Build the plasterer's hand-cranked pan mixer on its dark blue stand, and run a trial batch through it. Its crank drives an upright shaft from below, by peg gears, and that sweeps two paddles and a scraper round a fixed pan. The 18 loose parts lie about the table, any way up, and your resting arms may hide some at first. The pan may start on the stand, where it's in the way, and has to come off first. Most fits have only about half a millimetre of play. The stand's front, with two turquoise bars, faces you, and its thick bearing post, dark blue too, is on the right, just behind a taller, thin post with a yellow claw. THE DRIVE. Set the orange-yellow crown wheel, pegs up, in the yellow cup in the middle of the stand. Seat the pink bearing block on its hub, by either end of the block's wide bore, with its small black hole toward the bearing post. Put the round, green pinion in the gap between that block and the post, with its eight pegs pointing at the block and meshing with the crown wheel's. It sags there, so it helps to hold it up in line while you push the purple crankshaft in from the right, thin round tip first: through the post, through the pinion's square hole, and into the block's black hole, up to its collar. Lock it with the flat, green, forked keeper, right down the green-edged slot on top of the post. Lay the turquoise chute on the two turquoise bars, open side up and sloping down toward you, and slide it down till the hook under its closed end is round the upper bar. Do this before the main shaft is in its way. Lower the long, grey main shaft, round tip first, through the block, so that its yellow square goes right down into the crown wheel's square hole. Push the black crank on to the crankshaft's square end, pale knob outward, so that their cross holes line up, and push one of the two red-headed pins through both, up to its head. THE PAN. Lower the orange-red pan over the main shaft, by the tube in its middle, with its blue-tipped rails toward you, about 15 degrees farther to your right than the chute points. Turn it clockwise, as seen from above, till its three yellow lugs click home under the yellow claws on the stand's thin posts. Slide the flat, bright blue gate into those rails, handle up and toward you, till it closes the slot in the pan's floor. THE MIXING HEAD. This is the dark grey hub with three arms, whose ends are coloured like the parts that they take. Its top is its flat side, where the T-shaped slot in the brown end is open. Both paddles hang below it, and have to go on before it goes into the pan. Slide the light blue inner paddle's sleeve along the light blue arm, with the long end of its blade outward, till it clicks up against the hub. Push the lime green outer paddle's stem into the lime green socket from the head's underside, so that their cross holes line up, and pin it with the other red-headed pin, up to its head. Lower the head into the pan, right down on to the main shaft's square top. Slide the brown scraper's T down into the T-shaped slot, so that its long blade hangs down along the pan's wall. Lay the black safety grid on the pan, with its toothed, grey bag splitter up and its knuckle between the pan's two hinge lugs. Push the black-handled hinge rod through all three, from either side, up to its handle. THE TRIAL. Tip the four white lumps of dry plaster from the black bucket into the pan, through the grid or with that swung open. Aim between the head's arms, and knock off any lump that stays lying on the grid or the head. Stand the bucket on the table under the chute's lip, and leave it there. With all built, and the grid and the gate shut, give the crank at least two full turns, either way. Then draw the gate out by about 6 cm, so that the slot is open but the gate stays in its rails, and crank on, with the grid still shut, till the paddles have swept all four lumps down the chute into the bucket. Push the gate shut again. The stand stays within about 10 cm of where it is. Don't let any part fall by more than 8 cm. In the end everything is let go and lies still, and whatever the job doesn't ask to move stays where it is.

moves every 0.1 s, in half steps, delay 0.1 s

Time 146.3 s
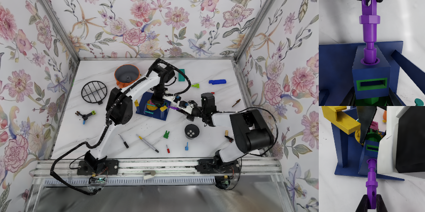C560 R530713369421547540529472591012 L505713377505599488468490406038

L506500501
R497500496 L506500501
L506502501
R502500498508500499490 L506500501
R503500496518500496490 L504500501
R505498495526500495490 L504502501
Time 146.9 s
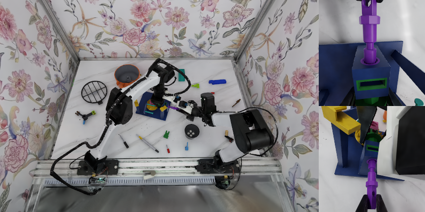C560 R529713369421548540529472591012 L504713377505599488468490406038

R508498497531500494490 L504500501
R506496497533502492490 L504500501
R500496498535502491490 L504500501
R498496500535502489490 L504500501
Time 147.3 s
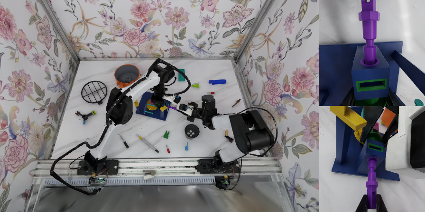C560 R530713369423545545528461587012 L505713376505599488468490406038

R496496501535502489490 L504500501
R494494501535502491490 L504500501
R494494501535502491490 L504500501
R492494503535500491490 L504500501
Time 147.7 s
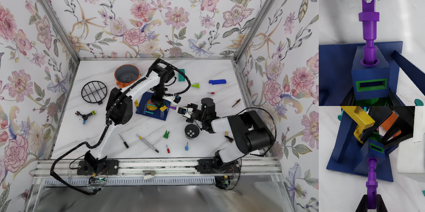C560 R530713370425541552526447581012 L505713376505599488468490406038

R490494503535500491490
R490494501533500492490
R488494502533500492490
R490494503518500496490
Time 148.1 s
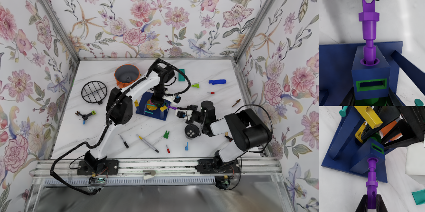C560 R530713370427537557524435573012 L505713376505599488469490406038

R493494505502500502490
R492496503488500504490
R492496503481500507490
R492496503473500510490 L504500499
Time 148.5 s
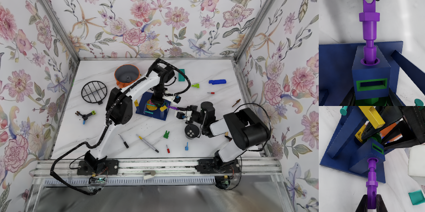C560 R530713370427536557523434571012 L504713377505599488469490406038

R492498501469500510490 L504500499
R492498501469500512490 L504500499
R492498501467502512490 L504500499
R494498501467502512490
